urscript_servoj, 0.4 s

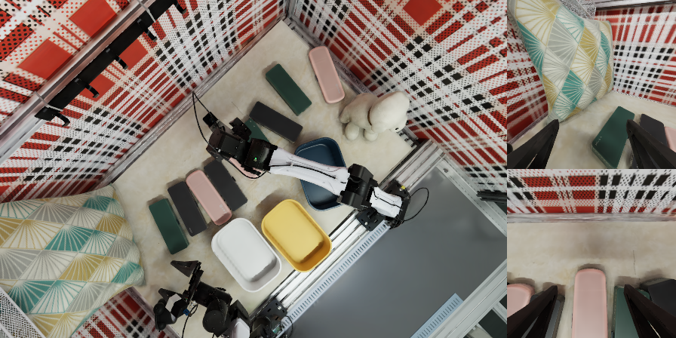R joints 27 141 127 -38 15 20, 574 -61 102, 63 3 -77, 3 -100 -2, 88. L joints -3 91 10 80 -25 -5, 357 356 157, 93 38 -2, 38 -92 7, 88. Camera 400 -42 882, 2 -2 -100, -69 -72 0
servoj([0.4735, 2.4631, 2.2095, -0.6657, 0.2634, 0.3489]) # right
rq_move(0) # right
servoj([-0.0463, 1.5970, 0.1799, 1.4045, -0.4295, -0.0792]) # left
rq_move(0) # left

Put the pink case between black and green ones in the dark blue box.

servoj([0.4778, 2.4983, 2.2240, -0.7297, 0.2526, 0.3767]) # right
